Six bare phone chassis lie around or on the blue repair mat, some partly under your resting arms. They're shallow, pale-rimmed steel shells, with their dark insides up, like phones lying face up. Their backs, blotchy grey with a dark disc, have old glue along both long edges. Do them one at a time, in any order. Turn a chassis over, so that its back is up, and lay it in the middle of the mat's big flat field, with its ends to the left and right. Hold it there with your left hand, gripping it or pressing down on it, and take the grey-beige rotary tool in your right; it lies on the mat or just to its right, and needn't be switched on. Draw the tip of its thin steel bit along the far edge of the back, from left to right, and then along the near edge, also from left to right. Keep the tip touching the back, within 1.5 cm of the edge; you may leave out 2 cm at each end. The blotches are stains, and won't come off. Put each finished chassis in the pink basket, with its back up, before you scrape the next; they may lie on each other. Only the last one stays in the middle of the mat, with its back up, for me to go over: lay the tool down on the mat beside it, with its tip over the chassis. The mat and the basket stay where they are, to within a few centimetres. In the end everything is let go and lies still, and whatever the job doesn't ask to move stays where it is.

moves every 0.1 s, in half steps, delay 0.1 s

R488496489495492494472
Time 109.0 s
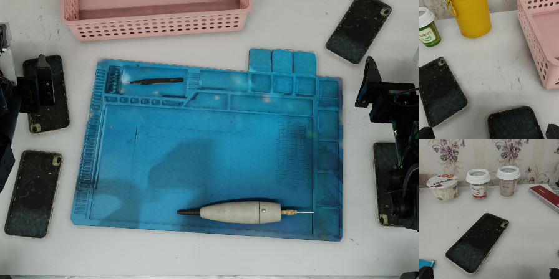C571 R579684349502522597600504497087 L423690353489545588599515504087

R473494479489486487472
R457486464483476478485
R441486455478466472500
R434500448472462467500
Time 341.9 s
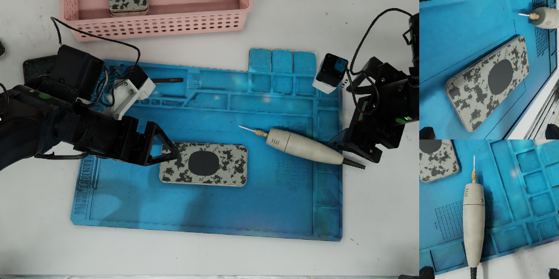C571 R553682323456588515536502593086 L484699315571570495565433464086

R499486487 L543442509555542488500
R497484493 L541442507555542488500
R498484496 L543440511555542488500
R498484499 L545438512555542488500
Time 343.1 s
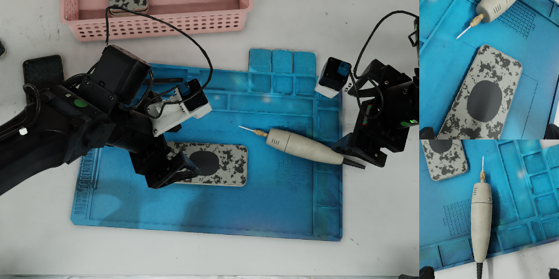C571 R553680322454588515534502594086 L495695315565576501530476408086

L549446510556544483500
L547456509550540484500
L543462509545536485500
L537468507538532485500
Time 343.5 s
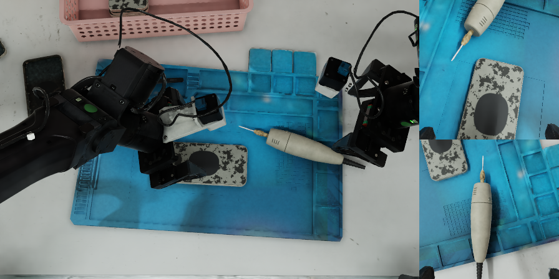C571 R553680322454588515534502594086 L499694316565576505513496401086

L534474504532528486500
L532480500526526487500
L532486496524524487500
L529490494521524488500
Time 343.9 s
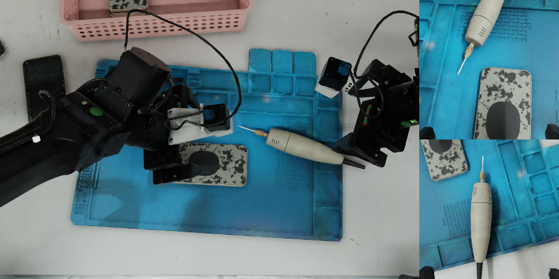C571 R553680322454588515534502594086 L502694317565575509504508400086

L525486493516518487500
L522480493512514487500
L522474493508512486500
L520474492505512486500
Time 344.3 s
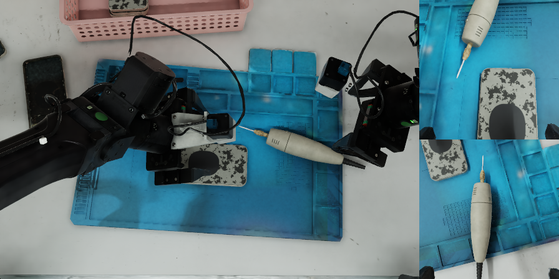C571 R553680322454588515534502594086 L502695318565575510501513401086

L520474492505512486500
L519474491502510487500
L516478492501508488500
L510482493501506491500
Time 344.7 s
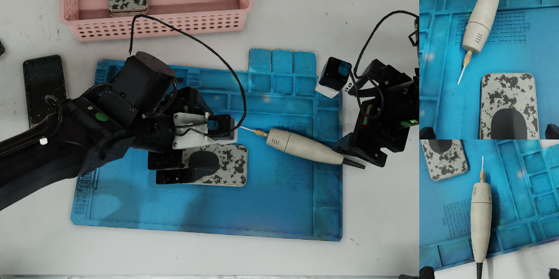C571 R553680322454588515534502594086 L504694317568573509498514401086

L506484495502502494500
L502488497
L501492498
hold
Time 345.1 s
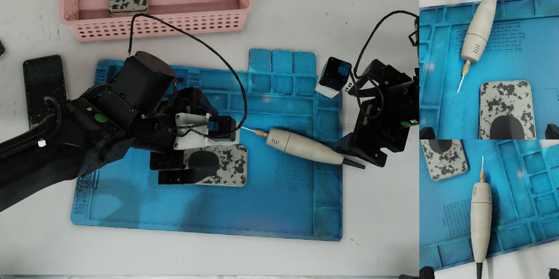C571 R553680322454588515534502594086 L505692317571570509496516401086

L497504500
L497504500
L497504500
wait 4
L496530499493498507500
L493556495487498511500
L493560495487498511500
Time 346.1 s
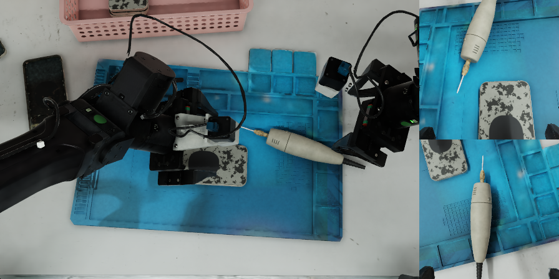C571 R553680322454588515534502594086 L505693316570571508496515401086

L492570494484498513500
L492562494486500512500
L493558495487500511500
L493552495489500509500
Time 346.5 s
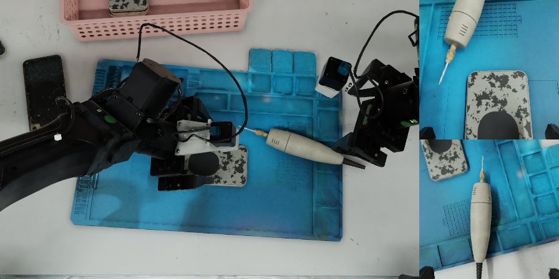C571 R553680322454588515534502594086 L504702315566575502496507400086

L495538497493500507500
L497534498493500507500
L497532498493500507500
L497536498493500507500
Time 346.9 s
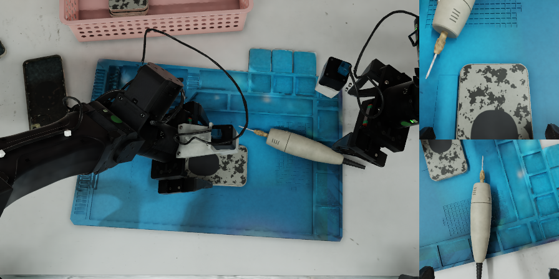C571 R553680322454588515534502594086 L504705314564577501496504400086

L496536499493500507500
L497532500493500507500
L497532500493500507500
L499524502494500505500
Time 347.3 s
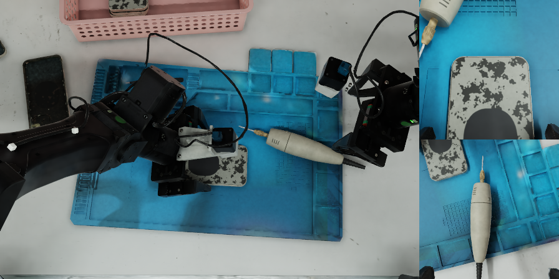C571 R553680322454588515534502594086 L503710314562578498496501400086

L500516503
L501510506
L501510506
L501510506
L501510506
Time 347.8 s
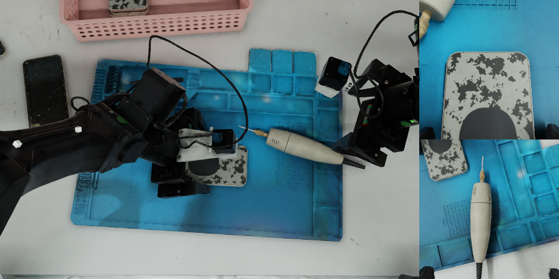C571 R553680322454588515534502594086 L503711314562579497496500400086

L500508503
L499508502
L496508499
L495508497
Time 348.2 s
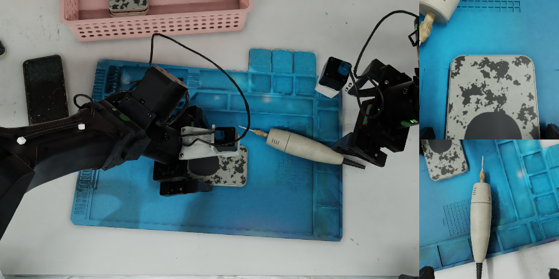C571 R553680322454588515534502594086 L504711314562578497496500400086

L493508495
L495508494
L493508495498500503460
L495508494499500502460
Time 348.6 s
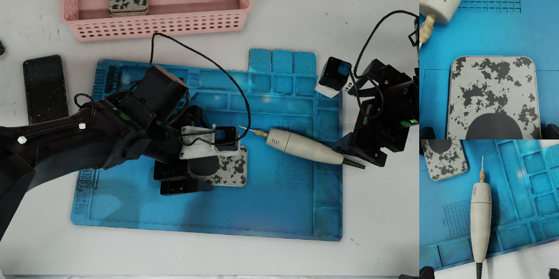C571 R553680322454588515534502594086 L504711315562578497496500400070

L495506497500500503460
L495506497500500503460
L493508495498498503460
L489478505499494502490
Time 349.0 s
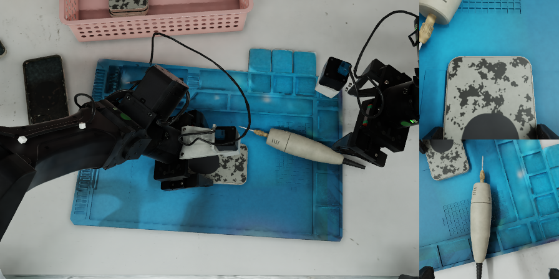C571 R553680322454588515534502594086 L504711315562578497496500400070

L487448515499490502490
L485404528502484501490
L483364544504478498490
L482344570509468491490
L478348585510460490490
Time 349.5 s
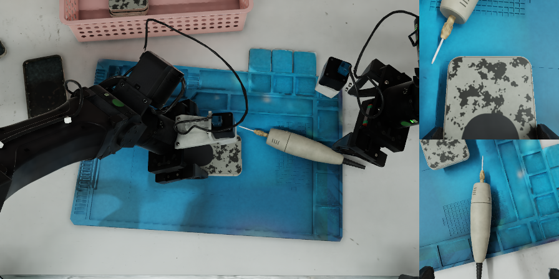C571 R553680322454588515534502594086 L501698319560580501504499400070

L470388587506456492490
L468422583503454492490
L474442567503462492490
L478444573507462490490
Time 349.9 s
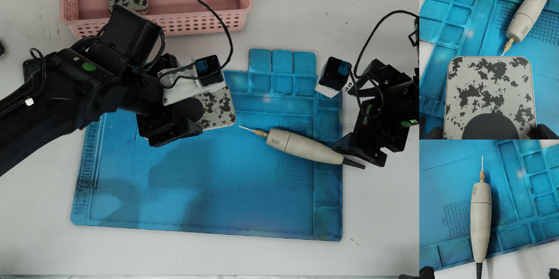C571 R553680322454588515534502594086 L496688330560579513523499403070

L480438584511460488490
L485442580513464489490
L482444590514460488490
L482448598514458488490
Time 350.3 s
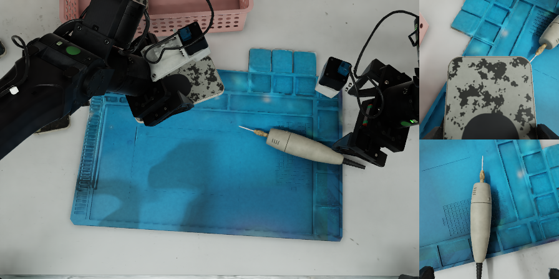C571 R553680322454588515534502594086 L491684340556579524542498409070

L486450588514464488490
L483448596516460487490
L481446599518458488490
L485448590518464488490
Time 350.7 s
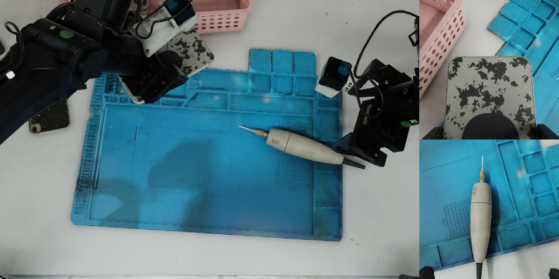C571 R553680322454588515534502594086 L488683350552579533556497417070

L479450598518460488490
L477452604519458487490
L483452593518462488490
L479452598521460488490
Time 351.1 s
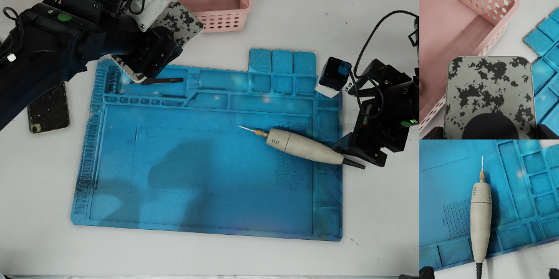C571 R553680322454588515534502594086 L484683361546578543571498429070

L476452603521456488490
L480450594521462488490
L475450600521458488490
L473450603521456488490
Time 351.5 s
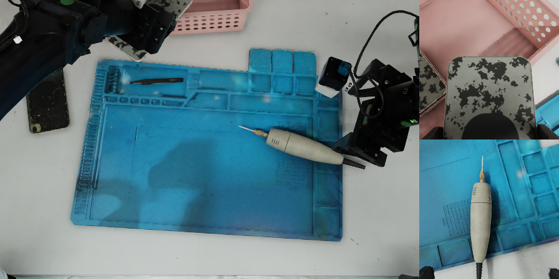C571 R553680322454588515534502594086 L480684372537577552583497445070

L477448594523462489490
L472450598521458491490
L468450600520456490490
L474450592520462490490
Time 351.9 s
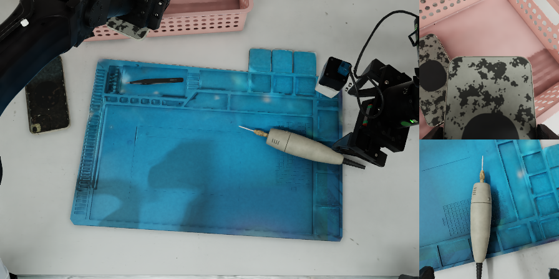C571 R553680322454588515534502594086 L477683384528574561592498460070

L466456589519458491490
L461460590516454492490
L469458581516460492490
L464460585516458492490
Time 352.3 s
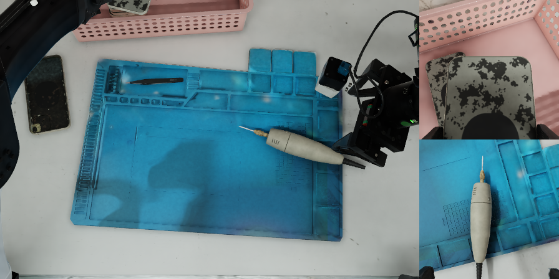C571 R553680322454588515534502594086 L473683395519572566597497475070

L458464586513454492490
L464462578515460493490
L464494560508464496490
L464522543500468500490
